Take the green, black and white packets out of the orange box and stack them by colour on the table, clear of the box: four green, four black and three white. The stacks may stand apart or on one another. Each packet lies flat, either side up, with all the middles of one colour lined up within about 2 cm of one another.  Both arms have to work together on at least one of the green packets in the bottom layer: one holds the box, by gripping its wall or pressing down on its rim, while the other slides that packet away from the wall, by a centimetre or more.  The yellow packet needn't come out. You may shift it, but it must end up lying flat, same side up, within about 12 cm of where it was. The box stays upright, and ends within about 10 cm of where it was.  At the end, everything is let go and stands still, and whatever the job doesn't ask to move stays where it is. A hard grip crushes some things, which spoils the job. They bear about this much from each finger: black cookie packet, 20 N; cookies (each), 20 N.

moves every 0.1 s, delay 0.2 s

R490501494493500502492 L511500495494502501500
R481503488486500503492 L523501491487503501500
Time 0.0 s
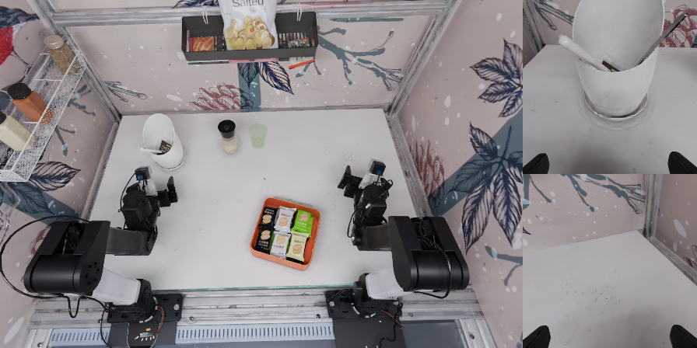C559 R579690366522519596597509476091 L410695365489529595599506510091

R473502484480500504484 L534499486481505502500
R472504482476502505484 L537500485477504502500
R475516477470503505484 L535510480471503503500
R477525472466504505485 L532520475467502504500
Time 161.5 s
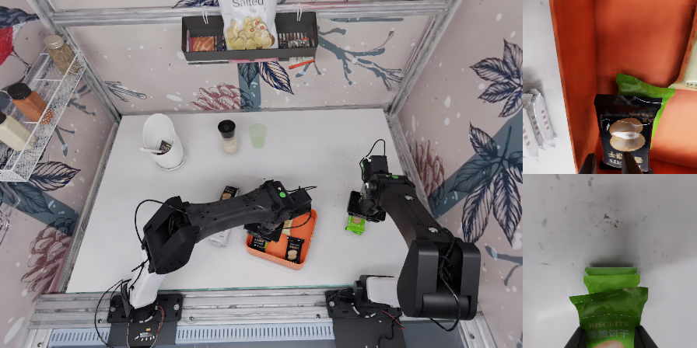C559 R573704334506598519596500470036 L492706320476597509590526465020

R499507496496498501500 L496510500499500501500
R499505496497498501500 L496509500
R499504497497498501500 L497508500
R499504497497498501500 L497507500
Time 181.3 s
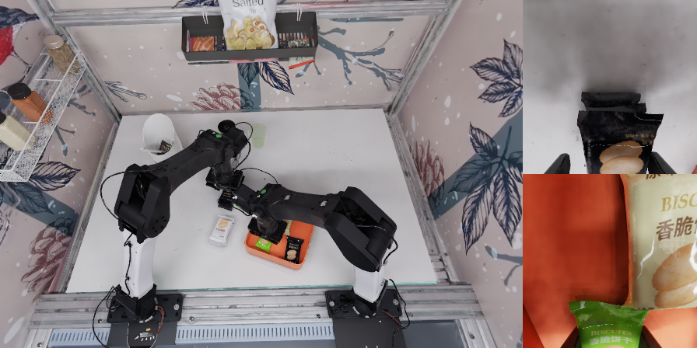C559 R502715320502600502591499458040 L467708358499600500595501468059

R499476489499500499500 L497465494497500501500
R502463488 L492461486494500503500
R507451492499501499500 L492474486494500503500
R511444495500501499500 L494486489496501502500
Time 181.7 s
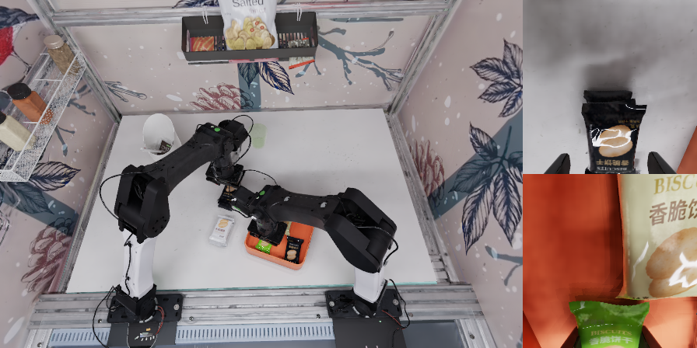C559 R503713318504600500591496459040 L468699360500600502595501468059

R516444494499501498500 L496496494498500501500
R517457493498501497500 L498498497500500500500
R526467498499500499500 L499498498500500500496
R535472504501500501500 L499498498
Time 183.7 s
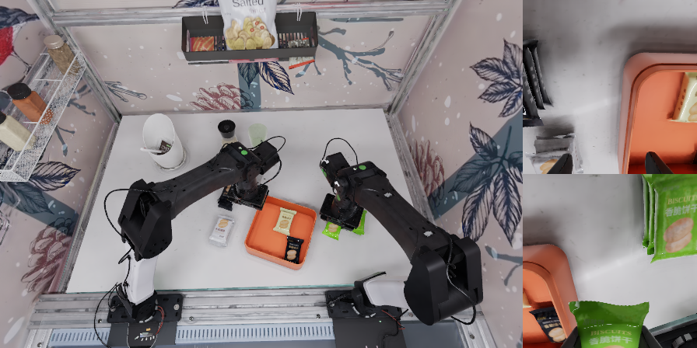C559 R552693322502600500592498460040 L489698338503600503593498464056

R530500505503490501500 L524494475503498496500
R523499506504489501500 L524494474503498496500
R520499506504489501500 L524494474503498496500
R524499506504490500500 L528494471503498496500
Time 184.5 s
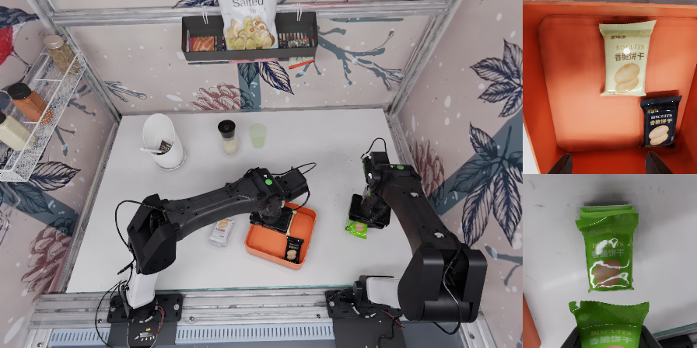C559 R570695323501600500595499468040 L506698321509600505593494463056

R500497505503498500500 L523497482504498498500
R500497504503498500500 L518501487503499499500
R500497504 L513504492503498500500
R500497503 L510505494503498500500
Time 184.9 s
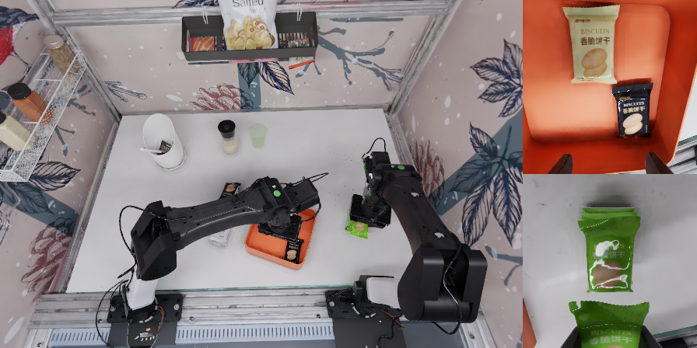C559 R570695323501600501596499471040 L513695315512599506593491464056

R500497502 L510504495503499500500
R500498502 L511503494
L511503495
L510503495
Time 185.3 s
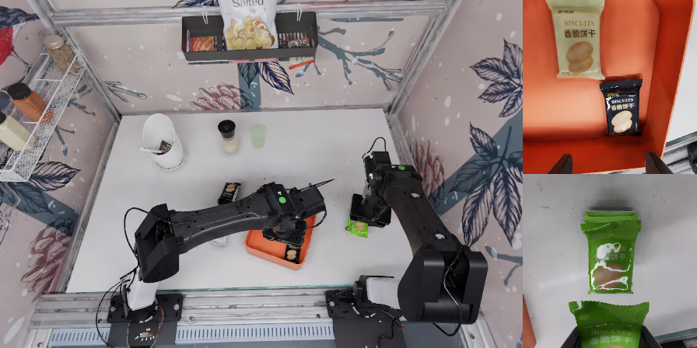C559 R570695324501600502596499472040 L515696313513599507593491464056

L509503495
L507503495
L504503497
L502503498
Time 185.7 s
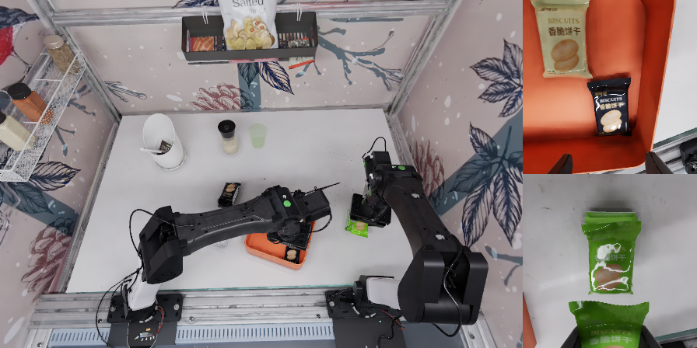C559 R570694324501600502596500472040 L518696311514599508593490464056

L501503500
L501503500
L501503500
L501504500
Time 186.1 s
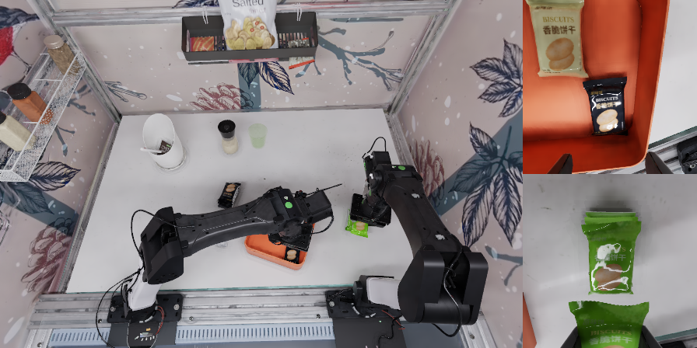C559 R570694324501600502596500472040 L518696311514599508593490465056

L501503500
L501502500
hold
hold
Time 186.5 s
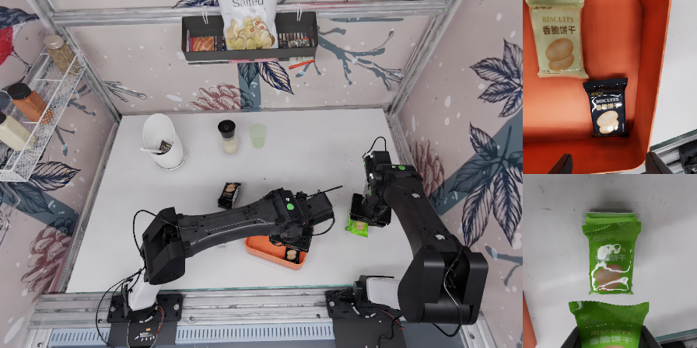C559 R570694324501600503596500472040 L518697311512599509593492464056

hold
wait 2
R504504512 L501509499
R508508525 L502519498
R509517531 L504526499500501498500
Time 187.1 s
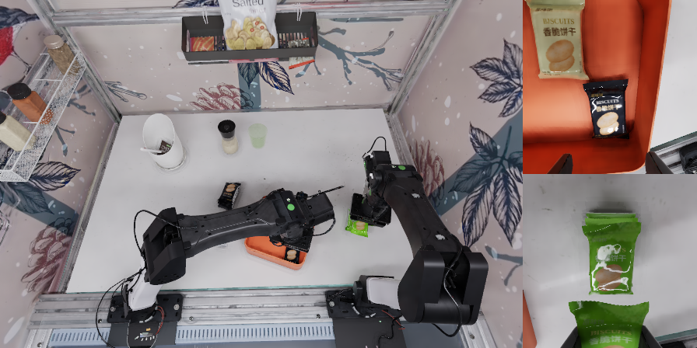C559 R571694325501600502596500472040 L519697311513599510593491464056

R508525530502499500500 L505530499501501498500
R505520519 L505523500
R503517510 L505520500
R501518501 L502520500
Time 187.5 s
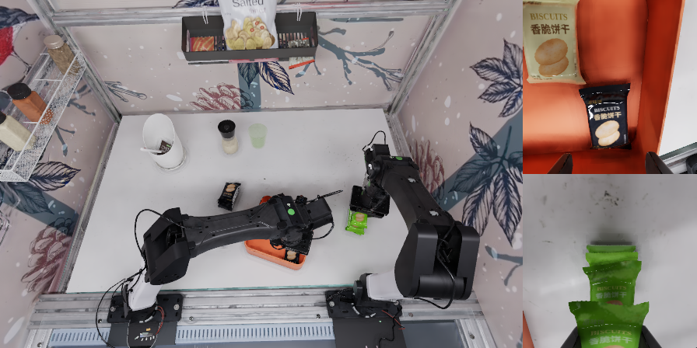C559 R573699334501600504596500471040 L519703311513599510593491464056

R500517493497500500500 L499523500
R500514489495500500500 L497524499
R500510491495500500500 L498518500
R500509491495500500500 L497517499499500501500
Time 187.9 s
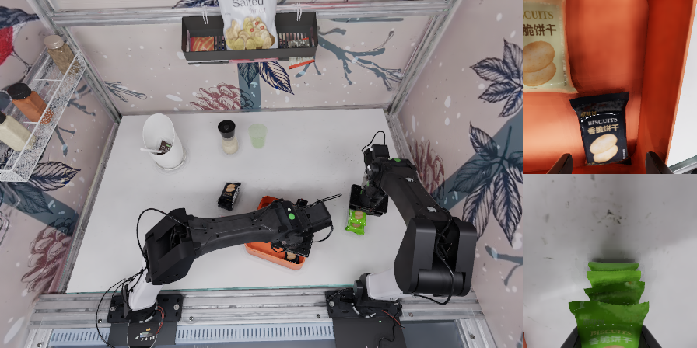C559 R573701335502600506596500472040 L520708311515598511593490464056

R499509492495500501500 L497515499
R499508492496500501500 L496514499
R500508492496500500500 L495516498
R500508492496500500500 L495516498
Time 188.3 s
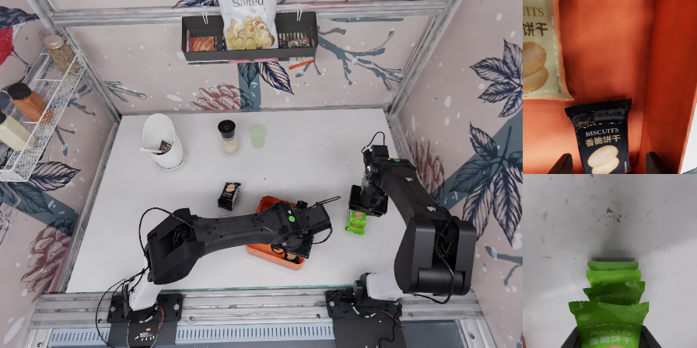C559 R573701335501600506596500472040 L521711311515598511593489464056

R500507493496500500500 L495514498
R500505495 L495514499
R500502497 L495514499
R500501497 L495513498499500502500
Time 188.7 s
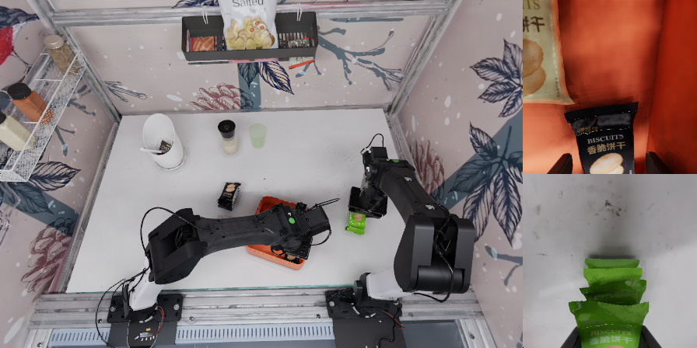C559 R573703334501600503596500472040 L520713311515598511593490464056

R500500498 L494511498499500503500
L494509498
L495507498
L495506498
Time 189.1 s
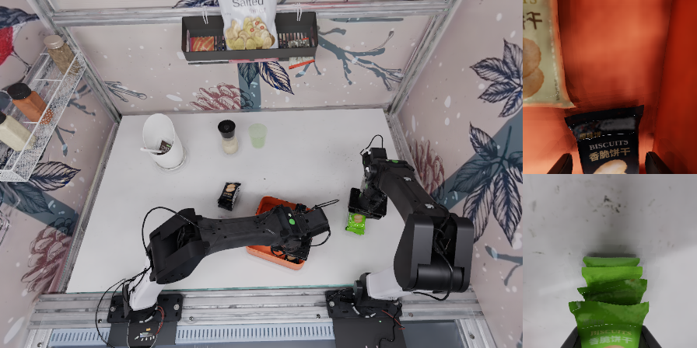C559 R573703333501600502596499472040 L520715311514598511593491464056

L495506498
L495506498499500502495
L495506498499500502495
L495505498499500501495
L496504499499500501495
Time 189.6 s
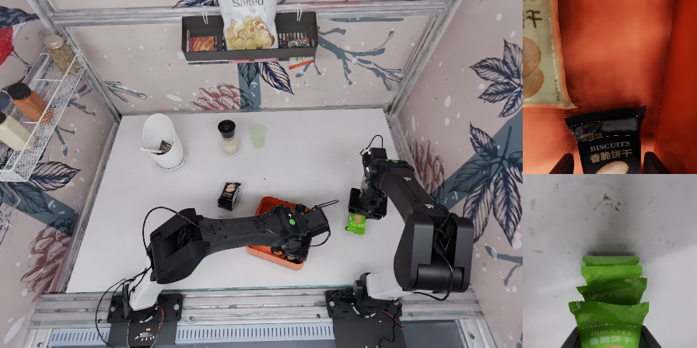C559 R573703333501600502596499472040 L520715311514599510593491464051

L498501499499500500495
L501498501500500499495
L502498501500500499495
L501498501500500499495
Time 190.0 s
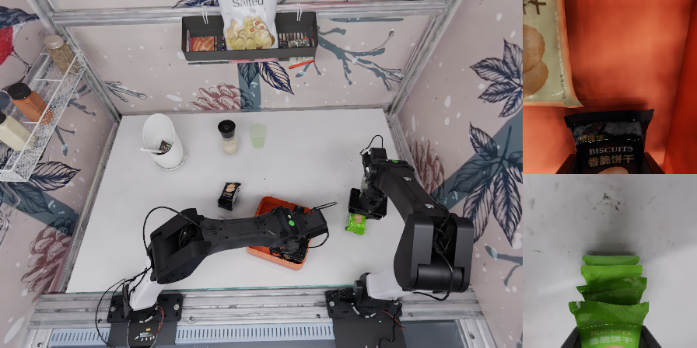C559 R573703333501600501596499472040 L518716310512599510593492464044

L502498501500500499495
L501498501
L501498500
hold
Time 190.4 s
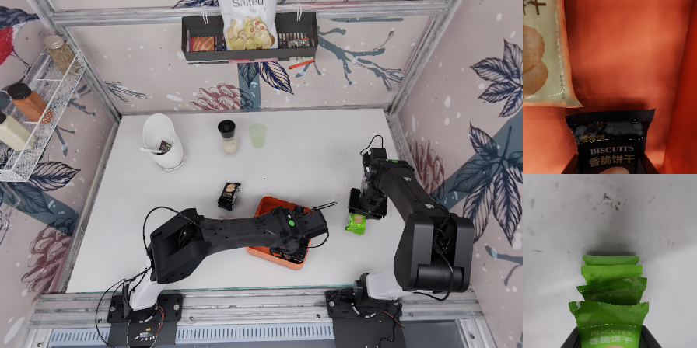C559 R573703333501600501596499472040 L518716310512599510593492464039

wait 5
R500499501501500500521
R500499501501500500521
R500500501501500500512
hold
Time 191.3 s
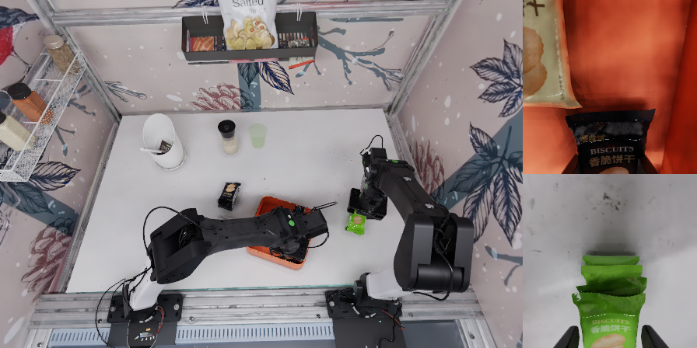C559 R573703333501600501596499472059 L518716310512599510593492464039

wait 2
R500488501 L500488501
R500477501 L500478501
R497463490499500500500 L497464500499500501500
R494456478 L494452499499500502500
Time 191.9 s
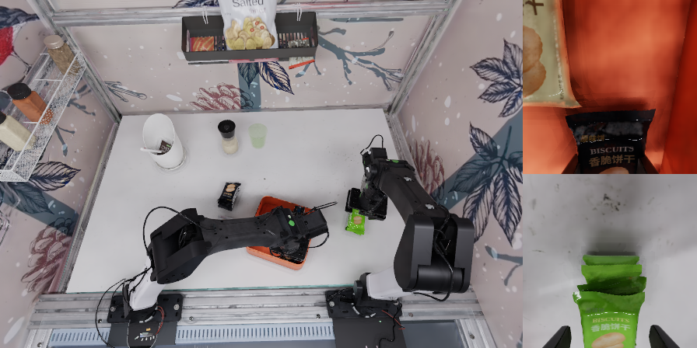C559 R573701333501600503596500472060 L518716310512599509593492464039

R491465470496500501500 L486446503
R491477469495500501500 L478447505499501503500
R490487473494501501500 L472453508499501503500
R493495481495501500500 L469464518500501501500
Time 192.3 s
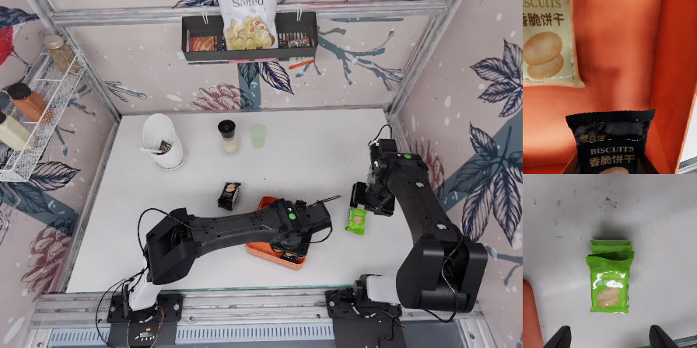C559 R572688328501600506596500473060 L516701310511599509593492464039

R495498489496501500500 L467473525501501499500
R497500494497501500500 L470481526501501498500
R498501496497501500500 L466490525
R498501497 L465496522
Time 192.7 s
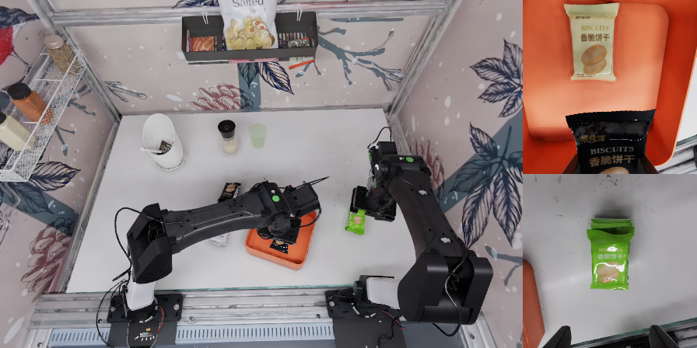C559 R571686326501600504596500473060 L508693318513599510594491466039

R498501497 L463498522500503500500
R498501498 L464496524501503499500
R499501499 L466495525502504498500
L467495525502504499500
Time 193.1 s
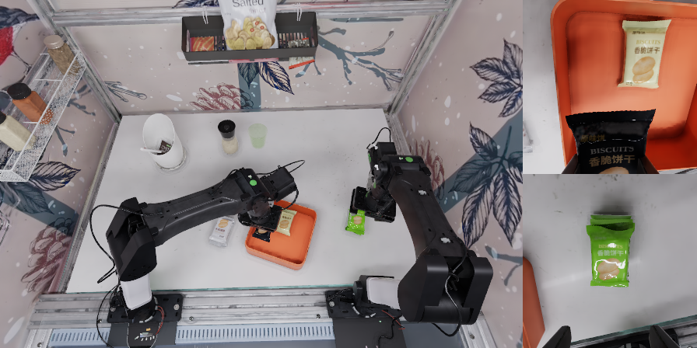C559 R571686325501600503596500472060 L495694325511599508594492467039

L467498525502503500500
L466500525502503502500
L465502524502502503500
L465502524503502503500
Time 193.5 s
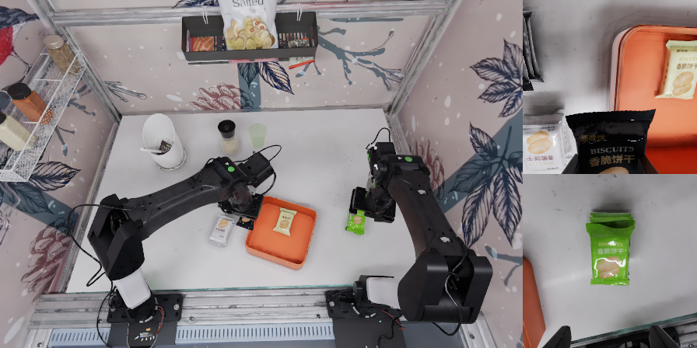C559 R570687325501600502596499472060 L484694333510599509594494468039

L468501522503502503500
L472500520503502503500
L477499518503502503500
L483499513503502502500
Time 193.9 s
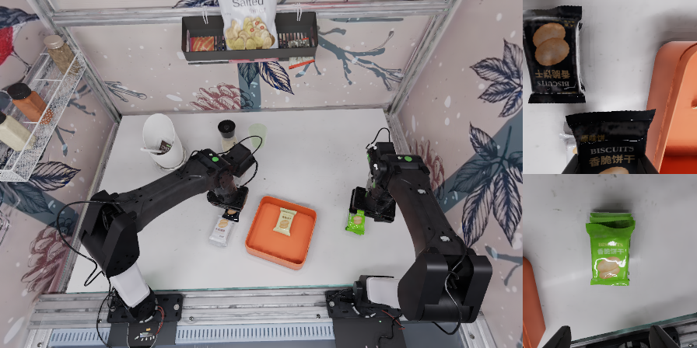C559 R570687325501600502596499472060 L473695340507599509595496469039

L484500511503502503500
L486500510503502503500
L486499510503501502500
L487499510503500502500
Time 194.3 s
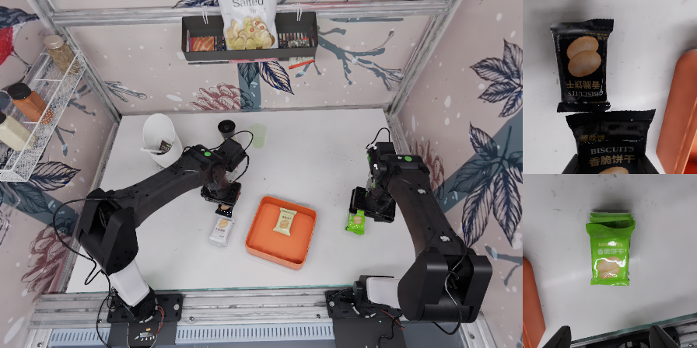C559 R570687325501600502596499472060 L469696343506599510595497468039

L487499509503500502500
L488498508503501502500
L489498508503501502500
L490497507503501502500
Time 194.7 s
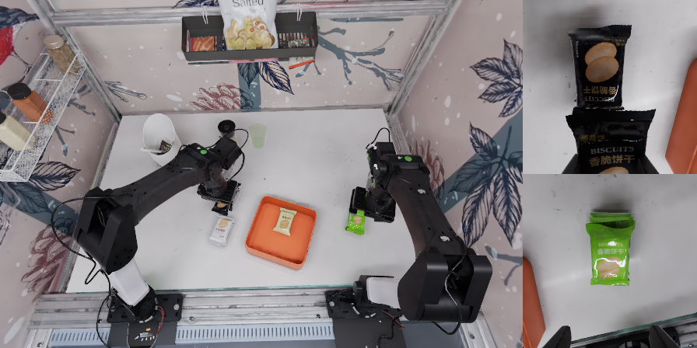C559 R570687325501600502596499472060 L466697345505599510595498468039

L492496506503500502500
L494496505502500502500
L495496504
L495496504
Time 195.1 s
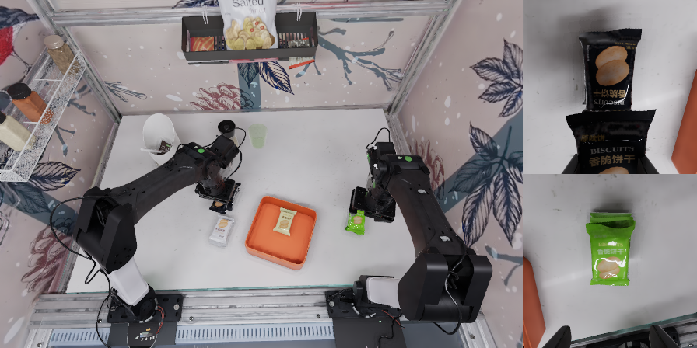C559 R570687325501600502596499472060 L465697346505599511595499468039

L496496504
L496496504
L497496504
L498496503
L499497503
L501497502
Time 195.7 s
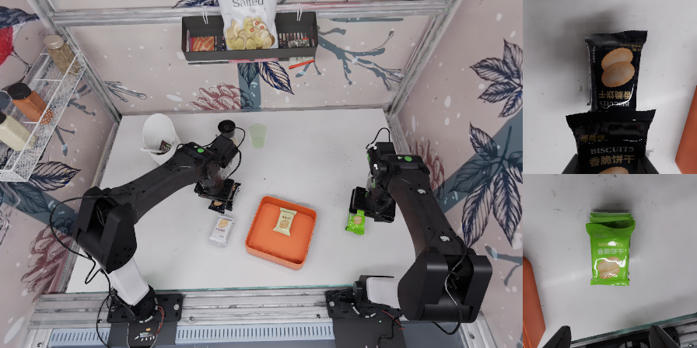C559 R570687325501600502596499472060 L464697346503599512595501468039

L501497502
L501497501
L501498500
hold
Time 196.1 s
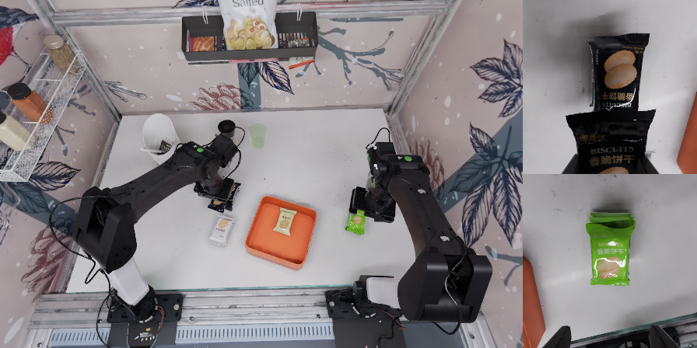C559 R570687325501600502596499472060 L464696347503599513595501468039

hold
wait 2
L506502513
L511504525
L512514530
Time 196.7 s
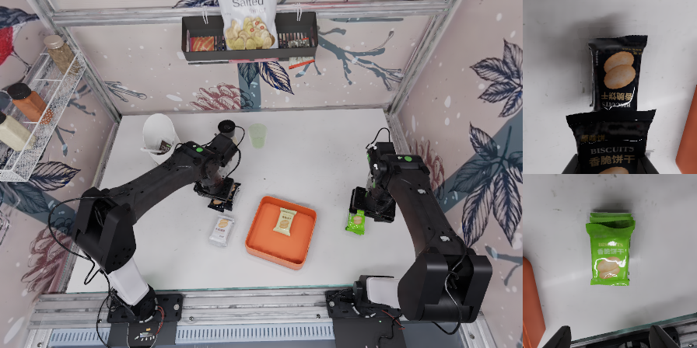C559 R570687325501600502596499472060 L464695347504599513595501468039

L509531525497501501500
L504536512497501502500
L505532508
L504522504
